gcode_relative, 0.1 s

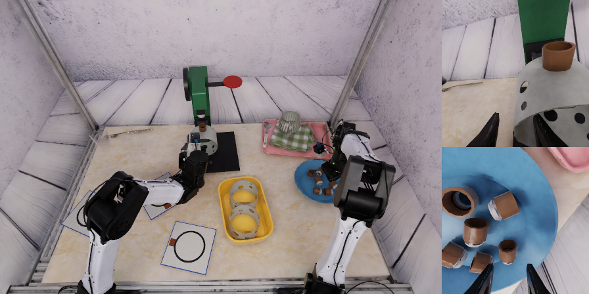R 401 -476 65, 9 -17 -98, 44 -88 19, 35. L 497 64 149, 98 15 -16, 12 -98 -18, 37. Camera -133 -49 875, 65 0 -76, -2 -100 -2

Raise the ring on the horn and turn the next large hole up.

T1 G91 G1 X0.4 Y-0.4 Z0.1 A-0.1 B0.1 C0.0 S35.7
T2 G91 G1 X0.0 Y0.0 Z0.0 A0.0 B0.0 C0.0 S37.5
